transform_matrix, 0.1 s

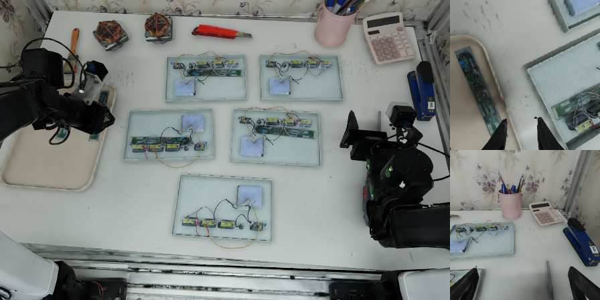R 351 -312 128, 98 -12 -14, -12 -99 2, 95. L 391 290 64, 37 -26 -89, -41 -91 9, 30. Camera 5 -5 718, 42 1 -91, 0 -100 -1
right matrix: 0.145 -0.117 0.982 0.351 0.003 -0.993 -0.119 -0.312 0.989 0.020 -0.144 0.128; gripper: 0.095
left matrix: 0.834 -0.407 0.373 0.391 -0.328 -0.908 -0.259 0.290 0.444 0.093 -0.891 0.064; gripper: 0.030

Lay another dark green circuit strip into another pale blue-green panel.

right matrix: 0.144 -0.117 0.983 0.351 0.003 -0.993 -0.119 -0.312 0.990 0.020 -0.143 0.128
left matrix: 0.859 -0.168 0.484 0.410 -0.132 -0.985 -0.108 0.315 0.495 0.029 -0.868 0.069
